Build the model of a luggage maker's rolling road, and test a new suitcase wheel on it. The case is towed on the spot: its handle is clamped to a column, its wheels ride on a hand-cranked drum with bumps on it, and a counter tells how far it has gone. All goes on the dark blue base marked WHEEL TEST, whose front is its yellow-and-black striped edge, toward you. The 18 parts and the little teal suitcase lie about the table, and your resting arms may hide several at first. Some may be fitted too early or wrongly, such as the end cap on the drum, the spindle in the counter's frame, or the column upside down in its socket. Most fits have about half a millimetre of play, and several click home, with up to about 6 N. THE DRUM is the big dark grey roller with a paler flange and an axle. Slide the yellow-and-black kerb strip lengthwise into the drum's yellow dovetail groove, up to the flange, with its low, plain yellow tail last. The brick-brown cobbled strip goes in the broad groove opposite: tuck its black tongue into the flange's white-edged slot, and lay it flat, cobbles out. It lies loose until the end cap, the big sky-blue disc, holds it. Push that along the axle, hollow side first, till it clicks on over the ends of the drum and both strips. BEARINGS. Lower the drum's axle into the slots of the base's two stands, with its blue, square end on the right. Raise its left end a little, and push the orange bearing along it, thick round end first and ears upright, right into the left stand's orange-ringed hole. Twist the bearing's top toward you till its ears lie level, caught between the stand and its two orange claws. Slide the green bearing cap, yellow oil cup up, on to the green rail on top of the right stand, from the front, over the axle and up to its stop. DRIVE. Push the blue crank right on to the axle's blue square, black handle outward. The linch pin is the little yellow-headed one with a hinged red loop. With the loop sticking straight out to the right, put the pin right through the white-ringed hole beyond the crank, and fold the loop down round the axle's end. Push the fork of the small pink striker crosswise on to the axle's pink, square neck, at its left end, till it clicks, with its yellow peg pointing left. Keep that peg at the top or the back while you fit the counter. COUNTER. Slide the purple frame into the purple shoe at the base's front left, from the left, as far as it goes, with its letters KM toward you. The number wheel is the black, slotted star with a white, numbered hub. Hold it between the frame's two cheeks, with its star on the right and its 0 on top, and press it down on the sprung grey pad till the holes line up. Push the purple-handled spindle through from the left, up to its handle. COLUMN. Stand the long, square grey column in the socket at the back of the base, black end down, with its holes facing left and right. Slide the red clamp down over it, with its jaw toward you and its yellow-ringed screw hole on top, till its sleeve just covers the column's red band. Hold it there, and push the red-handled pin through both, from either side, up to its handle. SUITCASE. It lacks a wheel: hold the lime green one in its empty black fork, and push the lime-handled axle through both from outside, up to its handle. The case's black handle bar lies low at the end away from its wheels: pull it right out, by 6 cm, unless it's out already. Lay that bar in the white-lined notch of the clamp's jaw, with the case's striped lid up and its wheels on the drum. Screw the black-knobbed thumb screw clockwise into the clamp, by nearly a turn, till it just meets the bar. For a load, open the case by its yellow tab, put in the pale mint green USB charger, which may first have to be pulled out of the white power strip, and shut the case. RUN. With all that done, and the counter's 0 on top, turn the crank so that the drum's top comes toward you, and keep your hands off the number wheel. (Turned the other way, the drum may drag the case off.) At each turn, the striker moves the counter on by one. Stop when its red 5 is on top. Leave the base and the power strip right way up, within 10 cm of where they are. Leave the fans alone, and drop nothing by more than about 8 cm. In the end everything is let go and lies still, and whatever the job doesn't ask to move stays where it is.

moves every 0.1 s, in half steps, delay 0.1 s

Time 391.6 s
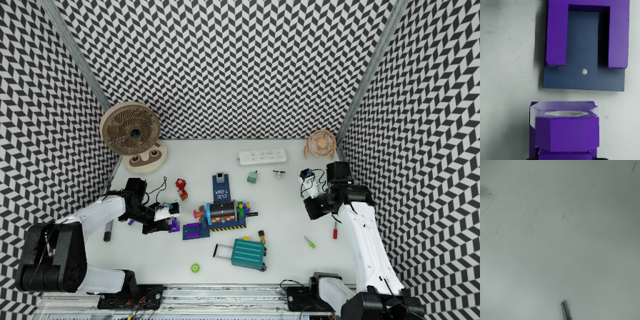C551 R560677338482591537590500543000 L434707332548587508518499402027

L518506485506508497490
L514500496508504497490
L510500502508502497490
L511502504508502497490
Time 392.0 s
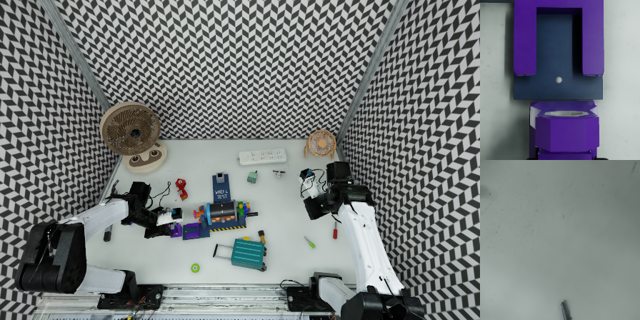C551 R560677338482591537590500543000 L436709329548587505514497401027

L513506504506500497490
L512508502
L508506501
L506504501
